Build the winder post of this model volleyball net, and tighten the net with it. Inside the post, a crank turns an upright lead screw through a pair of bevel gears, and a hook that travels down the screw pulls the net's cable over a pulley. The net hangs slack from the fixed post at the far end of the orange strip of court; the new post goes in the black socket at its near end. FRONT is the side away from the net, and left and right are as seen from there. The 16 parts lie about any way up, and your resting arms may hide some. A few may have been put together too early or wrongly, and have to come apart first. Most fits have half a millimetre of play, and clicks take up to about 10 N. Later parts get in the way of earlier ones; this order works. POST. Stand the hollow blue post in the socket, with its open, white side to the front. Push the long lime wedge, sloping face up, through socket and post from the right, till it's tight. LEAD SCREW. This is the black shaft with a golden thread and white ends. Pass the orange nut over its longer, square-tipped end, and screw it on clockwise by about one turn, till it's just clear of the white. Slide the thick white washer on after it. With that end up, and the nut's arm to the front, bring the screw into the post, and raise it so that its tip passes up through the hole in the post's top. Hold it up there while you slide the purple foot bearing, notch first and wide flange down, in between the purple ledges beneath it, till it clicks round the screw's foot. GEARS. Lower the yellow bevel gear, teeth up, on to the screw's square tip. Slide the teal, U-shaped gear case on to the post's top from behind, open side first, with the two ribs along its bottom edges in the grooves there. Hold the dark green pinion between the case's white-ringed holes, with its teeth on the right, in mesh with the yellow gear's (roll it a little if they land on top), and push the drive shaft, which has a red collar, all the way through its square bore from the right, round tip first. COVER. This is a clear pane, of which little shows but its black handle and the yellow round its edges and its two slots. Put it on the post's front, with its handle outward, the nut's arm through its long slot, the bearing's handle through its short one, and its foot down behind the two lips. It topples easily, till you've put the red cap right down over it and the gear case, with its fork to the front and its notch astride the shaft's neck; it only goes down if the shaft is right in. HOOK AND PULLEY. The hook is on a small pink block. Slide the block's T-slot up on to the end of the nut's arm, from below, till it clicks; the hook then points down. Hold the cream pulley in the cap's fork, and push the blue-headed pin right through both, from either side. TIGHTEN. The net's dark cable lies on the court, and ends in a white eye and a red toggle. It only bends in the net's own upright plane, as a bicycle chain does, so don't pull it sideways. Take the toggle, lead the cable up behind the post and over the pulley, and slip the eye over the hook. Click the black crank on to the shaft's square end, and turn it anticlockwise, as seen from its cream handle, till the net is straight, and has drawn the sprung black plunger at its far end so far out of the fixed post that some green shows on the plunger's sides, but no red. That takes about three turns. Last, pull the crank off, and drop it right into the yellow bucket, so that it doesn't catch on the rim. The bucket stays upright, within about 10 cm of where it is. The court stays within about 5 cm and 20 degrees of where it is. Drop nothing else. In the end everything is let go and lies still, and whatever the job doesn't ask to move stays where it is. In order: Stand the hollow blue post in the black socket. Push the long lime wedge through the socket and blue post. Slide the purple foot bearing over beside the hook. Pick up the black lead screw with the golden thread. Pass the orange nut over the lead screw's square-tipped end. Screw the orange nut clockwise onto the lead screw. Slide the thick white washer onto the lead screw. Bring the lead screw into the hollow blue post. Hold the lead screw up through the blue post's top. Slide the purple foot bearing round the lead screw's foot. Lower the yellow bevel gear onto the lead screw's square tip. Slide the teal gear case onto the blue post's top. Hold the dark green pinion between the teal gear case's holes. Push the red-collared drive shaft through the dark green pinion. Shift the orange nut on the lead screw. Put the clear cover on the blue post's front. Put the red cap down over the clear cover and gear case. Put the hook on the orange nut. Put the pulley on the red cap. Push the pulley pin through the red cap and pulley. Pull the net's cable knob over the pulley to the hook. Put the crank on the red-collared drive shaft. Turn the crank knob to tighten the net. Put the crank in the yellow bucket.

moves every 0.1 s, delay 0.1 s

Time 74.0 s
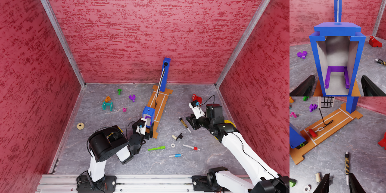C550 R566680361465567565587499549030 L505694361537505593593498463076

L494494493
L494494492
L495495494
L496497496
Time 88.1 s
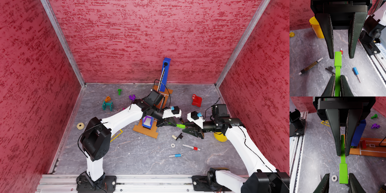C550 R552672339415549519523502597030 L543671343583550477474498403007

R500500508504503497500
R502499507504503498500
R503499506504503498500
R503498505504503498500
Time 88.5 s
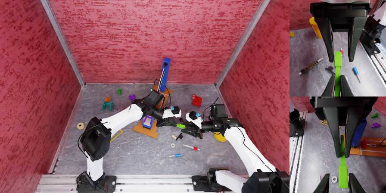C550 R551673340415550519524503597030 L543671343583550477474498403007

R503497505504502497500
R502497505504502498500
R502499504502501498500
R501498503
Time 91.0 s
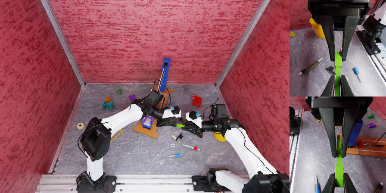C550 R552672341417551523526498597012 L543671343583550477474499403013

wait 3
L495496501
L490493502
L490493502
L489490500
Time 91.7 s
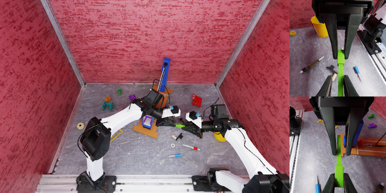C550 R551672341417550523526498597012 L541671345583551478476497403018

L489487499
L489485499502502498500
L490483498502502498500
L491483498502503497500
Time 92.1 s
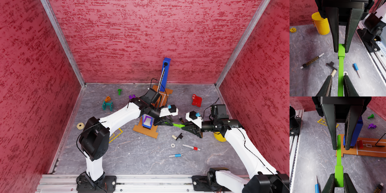C550 R551672341417550523526498597012 L538671346583552478477496403018

L491482498502503497500
L493483497502503497500
L495483496502503497500
L498484496502503497500
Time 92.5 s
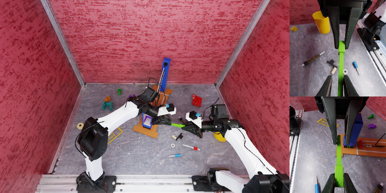C550 R551672341417550523526498597012 L536670346582552478477496403018

L499485495502503497500
L500486495502503497500
L499487495502503497500
L500487496502503497500
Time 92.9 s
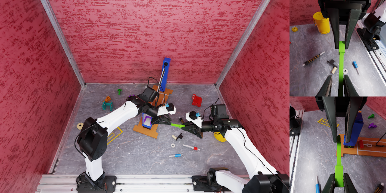C550 R551672341417551523526498597012 L536669346582552478477497403018

L500491496501503497500
L500496498
hold
L500502500
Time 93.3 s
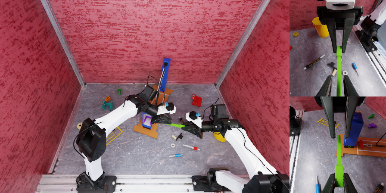C550 R551672341417551523526498597012 L536666345584550477474499403018

L500503500
L500503500
L501502501
L501502501
L500503501
L500503501
L500502501
L500502501
R497511505500501500490 L486505503499493502500
R494523510499502500490 L471507506499486503500
R494524510 L472506505499487503500
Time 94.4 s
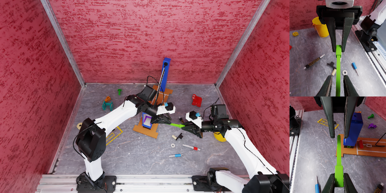C550 R551673341417550523526498597012 L534667345584550478476498403018

R493533513498503499490 L470501509501484502500
R492536518500504499490 L471500511502483502500
R491541519500505499490 L466508510500481503500
R491544522500506499490 L464507512500480504500
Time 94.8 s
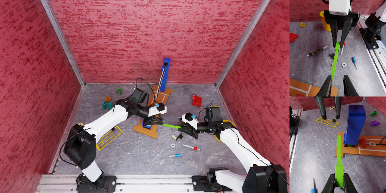C550 R548682343416550522526502597012 L523668346585551489489496401018

R491541525502506499490 L464506513501479503500
R492539526503506499490 L464507513501480504500
R491538526504506499490 L461508513500479504500
R491538526505507499490 L460508514500478504500
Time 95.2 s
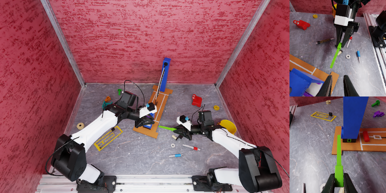C550 R545696348417551522528505596012 L511669348584554504508495400018

R491535523505506499490 L463509512499479504500
R494527521505506499490 L461509512499479504500
R496518519505506499490 L459509513500478504500
R497512515505505500490 L462510512499480504500
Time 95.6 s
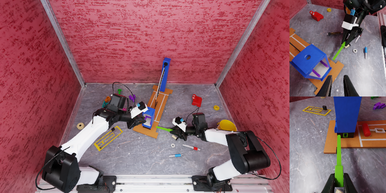C550 R542707353418551525532505595012 L498671351580556521529494405018

R499509509504504499490 L460510512499479505500
R500508505502503499490 L459510512499479505500
R501506503501503498490 L460512510498480505500
R501507501501503498490 L459513508498480505500
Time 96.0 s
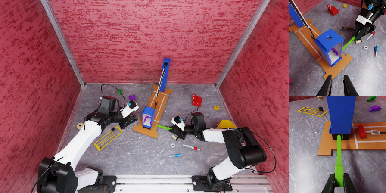C550 R541708356417549528533502594012 L485671354573558536547496412018

R502507501500503498490 L457514508497479505500
R502507500500502498490 L459514506496480504500
R502507500 L458514507496479504500
R501505500 L456514506496479505500
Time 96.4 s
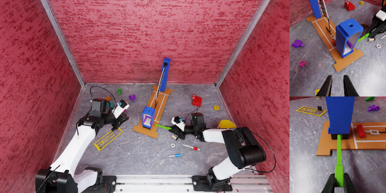C550 R541709356418550529534502594012 L473673356564560549562497422018

R501503500 L459515506496480505500
L460514505496481504500
L464514504496482504500
L467513504496483504500
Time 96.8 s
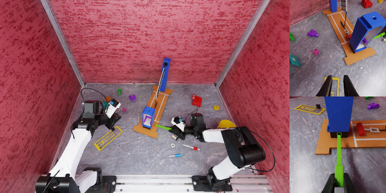C550 R541710356419551529535502594012 L463674358554562557574497433018

L472512503497485503500
L479510501497489503500
L481510501497490503500
L483508501498491503500
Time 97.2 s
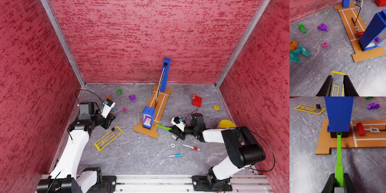C550 R541710356419551529535502594012 L456676359546564562581498442018

L483508501498491502500
L484508501498491502500
L485509501498492502500
L486509501498492502500
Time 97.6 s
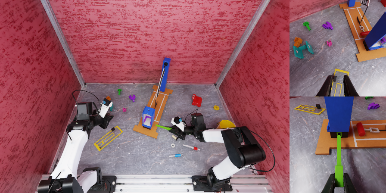C550 R541710356419551529535502594012 L452676360542564564584498446018

L486509501498492502500
L489508500498493502500
L491507500499494502500
L493506500499495502500
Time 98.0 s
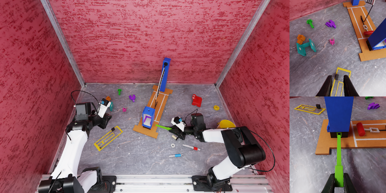C550 R541710356419551529535502594012 L450677360540565565586498449018

L494506500499496502500
L494506500499496502500
L494505500499496502500
L495505500499497501500
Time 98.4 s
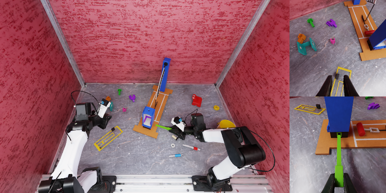C550 R541710356419551529535502594012 L449678360539566565587498450018

L496502501
L498501501
hold
hold
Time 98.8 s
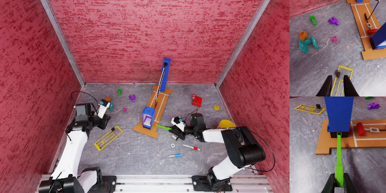C550 R541710356419551529535502594012 L448679360536567565588498452018

hold
hold
hold
hold
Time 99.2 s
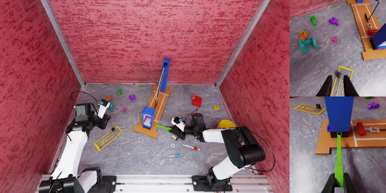C550 R541710356419551529535502594012 L448679360536566565588499452018

R499505500
R498510501
R498512502
R498508502503500500490
R496504502504500501490
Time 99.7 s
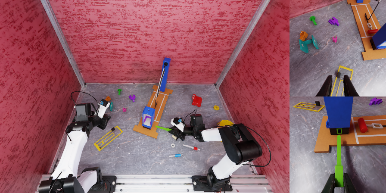C550 R541713356419552528535504594012 L448679360536566565588499452018

R494504502504500501490
R493505502
R493506503
R495504503
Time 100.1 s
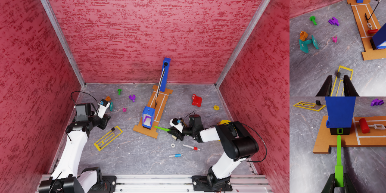C550 R539715356418550528533502594012 L448679360536566565588499452018

R498503503502502499490
R500501503502503499490
R500501503502503499490
R501501502501503499490
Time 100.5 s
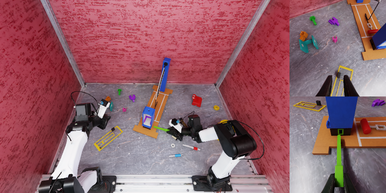C550 R539716356418550528533502594012 L448679360536566565588499452018

R501501502
R501501501
hold
hold
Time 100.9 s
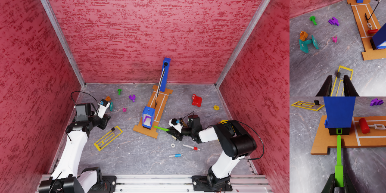C550 R539716357419550530535501594012 L448679360536566565588499452018

hold
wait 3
R497499501
R494498502
R494498502
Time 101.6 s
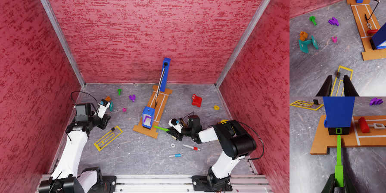C550 R538716357419551530535501594012 L448678360537566565588499452018

R496498503
R499498504
R499499505
R499498504
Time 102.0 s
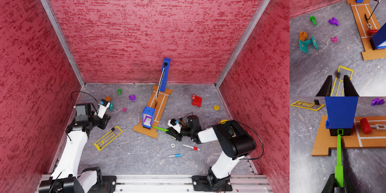C550 R537716356419551530535501594012 L448678360537566565588499452018

R499498504
R499499504
R499499504
R499499503
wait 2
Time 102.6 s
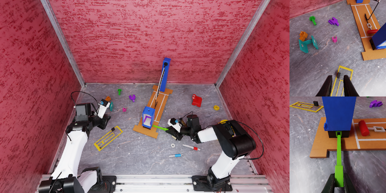C550 R537715357419550531535500594012 L448678360537566565588499452018

R501502499
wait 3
R499501500
hold
hold
